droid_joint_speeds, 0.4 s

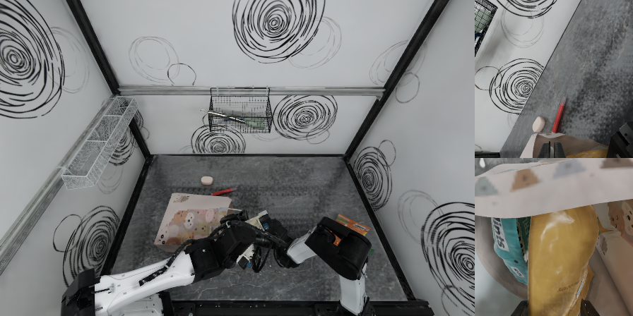R joints 47 115 36 66 -26 -97, 258 80 93, 28 94 -20, 2 20 98, 38. L joints -65 70 51 -13 -42 30, 255 40 252, 88 -28 -39, -48 -49 -73, 3. Camera -75 64 892, 67 0 -74, 0 -100 1

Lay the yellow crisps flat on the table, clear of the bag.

[0.00, 0.00, 0.00, -0.01, 0.00, 0.00, 0.60, 0.00, 0.00, 0.00, 0.00, 0.00, 0.00, 1.00]
